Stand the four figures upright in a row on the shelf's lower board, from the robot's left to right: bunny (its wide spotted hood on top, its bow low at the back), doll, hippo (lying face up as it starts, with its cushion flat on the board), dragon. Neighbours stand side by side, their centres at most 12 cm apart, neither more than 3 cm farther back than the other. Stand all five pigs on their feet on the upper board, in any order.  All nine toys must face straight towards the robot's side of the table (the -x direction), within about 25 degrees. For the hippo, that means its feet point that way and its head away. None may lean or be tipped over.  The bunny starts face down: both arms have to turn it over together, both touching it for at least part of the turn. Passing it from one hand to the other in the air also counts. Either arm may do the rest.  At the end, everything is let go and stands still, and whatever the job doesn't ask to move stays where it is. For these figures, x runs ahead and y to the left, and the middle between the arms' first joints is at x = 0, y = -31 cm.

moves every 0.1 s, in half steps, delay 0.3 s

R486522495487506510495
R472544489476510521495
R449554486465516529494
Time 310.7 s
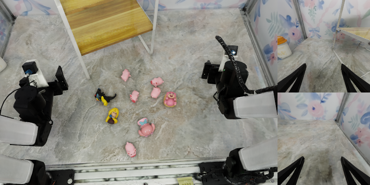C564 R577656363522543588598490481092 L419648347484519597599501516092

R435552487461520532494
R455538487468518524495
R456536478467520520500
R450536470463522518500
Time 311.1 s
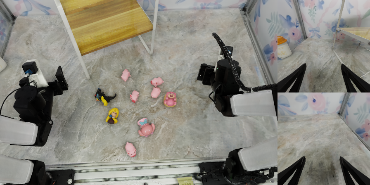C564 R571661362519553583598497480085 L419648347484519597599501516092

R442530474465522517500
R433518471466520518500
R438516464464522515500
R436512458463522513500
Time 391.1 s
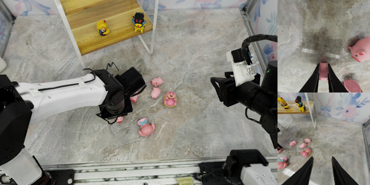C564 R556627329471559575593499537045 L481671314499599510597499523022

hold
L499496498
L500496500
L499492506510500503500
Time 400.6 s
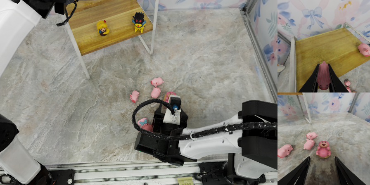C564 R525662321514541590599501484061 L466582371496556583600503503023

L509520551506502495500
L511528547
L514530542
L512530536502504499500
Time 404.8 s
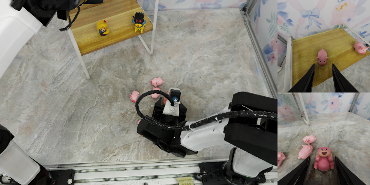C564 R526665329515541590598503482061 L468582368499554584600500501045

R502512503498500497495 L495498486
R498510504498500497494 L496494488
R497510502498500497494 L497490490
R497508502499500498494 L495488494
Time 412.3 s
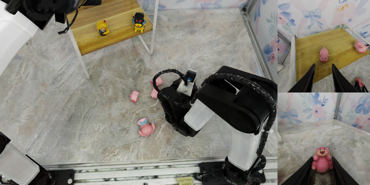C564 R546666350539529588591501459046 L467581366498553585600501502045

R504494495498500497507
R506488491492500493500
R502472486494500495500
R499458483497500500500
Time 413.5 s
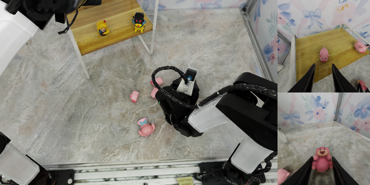C564 R545660347538530588592498461046 L467581366498553585600501502045

R501486502504502505500
R501492502
hold
hold
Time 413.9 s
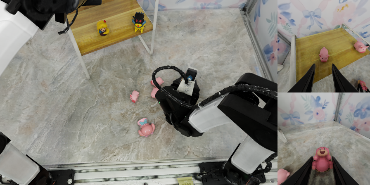C564 R545659347538530588592499461046 L467581366498553585600501502045

hold
R482488503495492496500 L507498480
R465478507488482494500 L514496459503502498500
R446456511488474497500 L517500437503506498500
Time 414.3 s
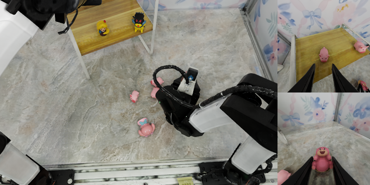C564 R545658347538529588592500460046 L467581366498553585600501502045

R430444513487466500500 L511500419503508498500
R427448510487464500500 L504494419505506494500
R426452509487462500500 L491502426504508495500
R426452509490462500500 L486520433501510494500
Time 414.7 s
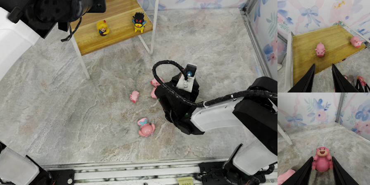C564 R541653348534530589593500464046 L471583361501554584600501498045

R423446508491462502500 L480534435496514495500
R433456508494466502500 L490528447496514495500
R430452511497466502500 L486532455495516496500
R426450511498466504500 L479540463494516499500
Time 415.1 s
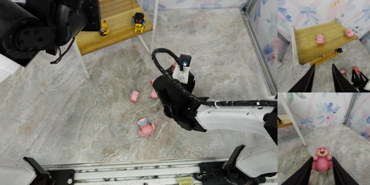C564 R532643350520533592597503478046 L469585348506554584600499493045

R418440515502464506500 L468554461491518502500
R426444511503468508500 L471544469494516502500
R425444517505472506500 L468540471496518501500
R421444522507476502500 L468542474497520502500
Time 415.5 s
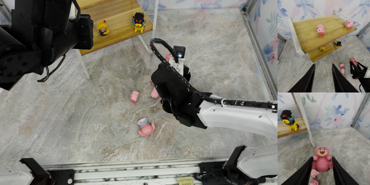C564 R524636352508534594599505490046 L466590341513556582599497487045

R412436529508478501500 L461554472494520505500
R424454525506482498500 L472542476496518505500
R422474529502488493500 L472544473498520504500
R418486535502492489500 L468550471498522504500
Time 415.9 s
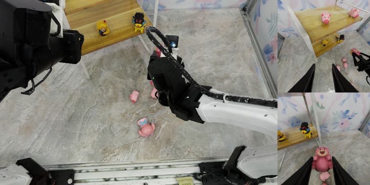C564 R515626355498531595600509499046 L458597336517559579598497482045

R409488542503496488500 L459560469498522504500
R410494544503498488500 L461558465500524503500
R414500545504500489500 L468558464502526503500
R414506545504500489500 L472558463504526502500
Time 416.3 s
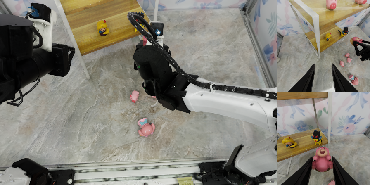C564 R504620360496528596600508502046 L451605332520561577597498476045

R439508532503500490500 L488540474504522502500
R449514539501496492500 L486542475504520502500
R458514547501494494500 L483544475506518501500
R455512557503494498500 L474552472504514502500
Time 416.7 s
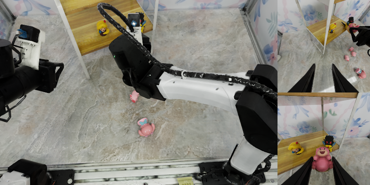C564 R491619367498526596600504501046 L442614327523562575596499471045

R464516552502492499500 L478544474504510502500
R476516544502492499500 L487532483504508502500
R479508536501492502500 L489530486503504500500
R477502533502492503500 L489528488
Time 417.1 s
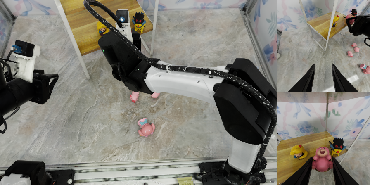C564 R485621373499526597600502501046 L436621323525561575595500468045

R476500528504492505500 L490526490500502500500
R477504525502492503500 L493522490
R479506521502492503500 L500516493
R479510521502492503500 L502514496
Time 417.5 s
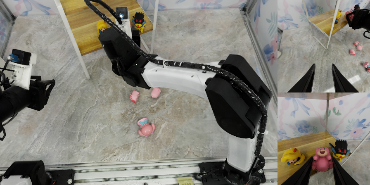C564 R485623377500527596600501500046 L433625321524560576595501469045

R481512522502492503500 L505512496
R480516523502492503500 L505512496
R480512520502492503500 L505512496
R481506517502492503500 L505512496
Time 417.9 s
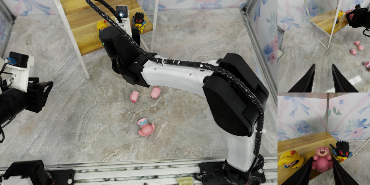C564 R485623379500527596600501500046 L432625320524559577595502469045

R478500514502492503500 L503510498
R478498514504492505500 L502504499
R480500513502492503500
R480502513502492503500
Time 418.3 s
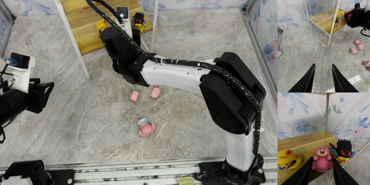C564 R486625380500527596600501499046 L432626320525560576595501468045

R483504511503494500500
R489502506
R494498502
hold
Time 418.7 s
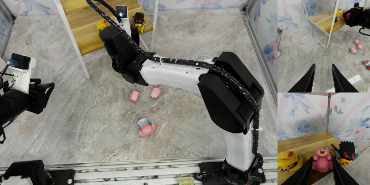C564 R484625381498527596600502501046 L432626320526559576594501467045

hold
hold
hold
hold
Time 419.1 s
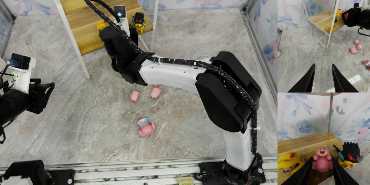C564 R483625381497526597600502503046 L432626320526559576594501467045

R502502499500500500514
R502502499500500500513
R502502499500500500508
R502504499
R502506499
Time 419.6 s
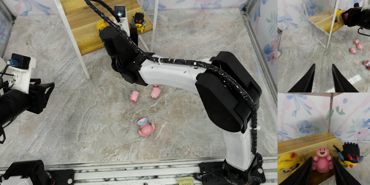C564 R483625382497525597600502503054 L432626320526559576594501467045

R502506499
R504502482497502500500
R505500466
R507500440
R509494416
R504476409496486495500
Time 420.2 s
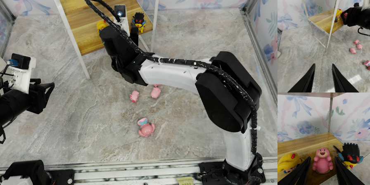C564 R483625382497525597600502503059 L432626320526559576594501467045

R503464418494472492500
R512466430492462489520
R513476432489452483520
R515492428487446480511
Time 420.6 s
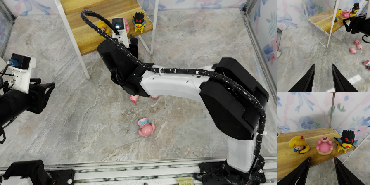C564 R482628370494528596600499507059 L432626320526559576594501467045

R517500424489444478500
R521506421489442478500
R520512417490440477500
R520520417492440476500
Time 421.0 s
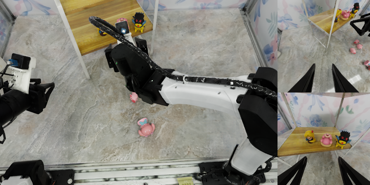C564 R484624360475533591596494528078 L432626320526559576594501467045

R520528417491440474500
R520536417489440473500
R520542417490442470500
R521546416490442470500
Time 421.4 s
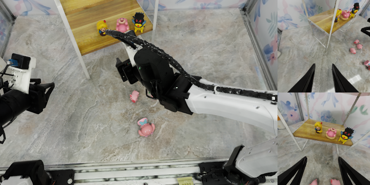C564 R488625348456540581584486552078 L432626320526559576594501467045

R523550417488442471500
R525552421487442473500
R527552419487442473500
R527550417486442475500
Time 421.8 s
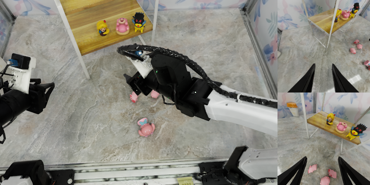C564 R492630338443549566566479572078 L432626320526559576594501467045

R529550415485442477500
R530546414481442479500
R533542415480440480500
R532538413481440485500
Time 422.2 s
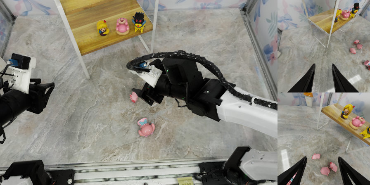C564 R496636329436559549544476587078 L432626320526559576594501467045

R529532415482440486500
R521526416483440491500
R518524418484440492500
R514528426485442494500
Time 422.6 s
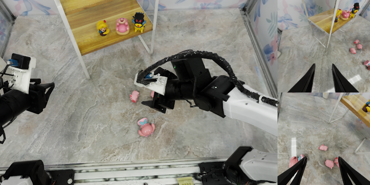C564 R501643320433569528519480596078 L432626320526559576594501467045

R514534429484442495500
R511542432482444493500
R510542437484448495500
R506528448486460498500
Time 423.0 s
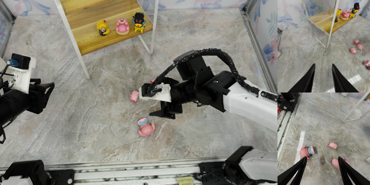C564 R504648312432573507494484599078 L432626320526559576594501467045

R505522454486468498500
R501516462486476498500
R501516464486478498500
R502516466486482498500
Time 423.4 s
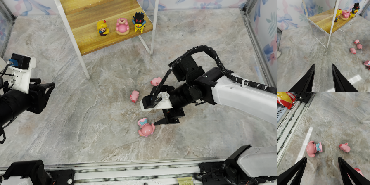C564 R506656306436577490472490595078 L432626320526559576594501467045

R501506469487486500500
R503502470487490500500
R501502469484490499500
R500506467483490498500
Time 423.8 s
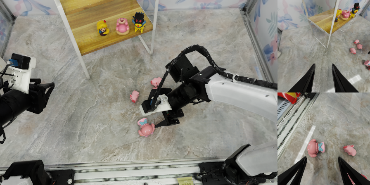C564 R506660305439578484464491593078 L432626320526559576594501467045

R502510466483488498500
R502508466483490498500
R500500467484490499500
R500494470486492501500
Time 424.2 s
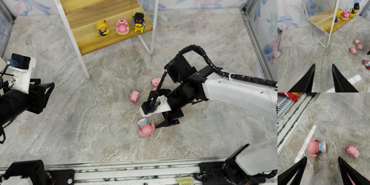C564 R507662304440578482461492592078 L432626320526559576594501467045

R500492470486494501500
R501492469486496501500
R501492469486496501500
R502492473487496500500
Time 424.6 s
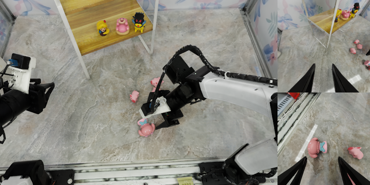C564 R507663304442579480459493591078 L432626320526559576594501467045

R503494480490498500500
R502496489
R499498496
hold
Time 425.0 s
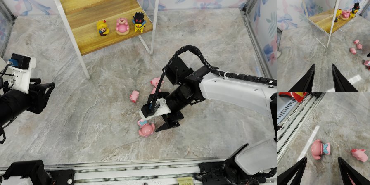C564 R507663301442578475458497591078 L432626320526559576594501467045

hold
hold
hold
R485510507504502502500
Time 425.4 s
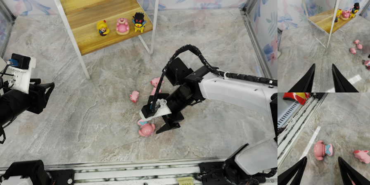C564 R507662300442577473457499590078 L432626320526559576594501467045

R472520509506504505500
R466530505505502504500
R473542498
R483544491
R489542488496504495500
R496536491496504495500
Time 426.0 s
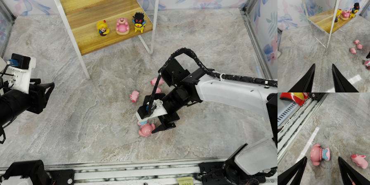C564 R503663300440576475456495590078 L432626320526559576594501467045

R501534492496504495500
R505528494498504494495
R507524492498502494495
R506520498498502494494
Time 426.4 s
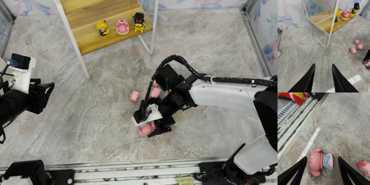C564 R500667298440576473455497589078 L432626320526559576594501467045

R509520498498504494494
R507518500499504496494
R507518500499504496494
R507516500499502496494
